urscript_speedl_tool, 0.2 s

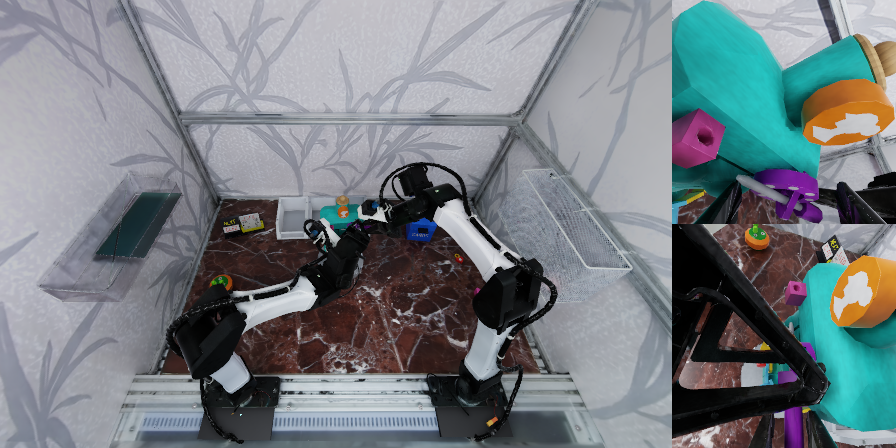R 96 624 498, -75 65 11, -7 -24 97, 19. L 53 623 490, 22 17 96, 49 -87 4, 56. Camera 887, 1 77 63, 100 -1 0

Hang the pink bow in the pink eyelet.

speedl(in_tool([-0.045, 0.004, -0.142, -0.05, -0.04, 0.09]), a=5) # right
rq_move(200) # right
speedl(in_tool([0.008, -0.024, -0.144, 0.02, -0.10, 0.14]), a=5) # left
rq_move(97) # left
